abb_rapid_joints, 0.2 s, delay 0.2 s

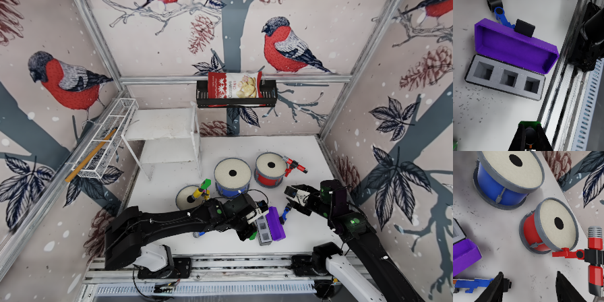R joints 14 36 35 -35 -14 -52, 227 -210 200, 69 42 -59, 72 -45 53, 50. L joints -67 82 54 -26 12 -7, 110 -46 137, 3 -59 -80, -90 -37 24, 11. Camera -124 59 879, 65 -1 -76, -1 -100 0
T_ROB_R: MoveAbsJ [13.7,35.6,35.1,-35.3,-13.8,-51.7], vmax, fine, tool0;
T_ROB_R: g_MoveTo 50.5;
T_ROB_L: MoveAbsJ [-67.0,82.4,54.3,-26.3,12.3,-7.4], vmax, fine, tool0;
T_ROB_L: g_MoveTo 11.4;

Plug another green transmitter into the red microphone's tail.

T_ROB_R: MoveAbsJ [18.4,34.8,32.4,-26.4,-7.6,-48.1], vmax, fine, tool0;
T_ROB_R: g_MoveTo 50.8;
T_ROB_L: MoveAbsJ [-61.1,73.0,51.1,-29.2,18.0,-25.0], vmax, fine, tool0;
T_ROB_L: g_MoveTo 0.0;
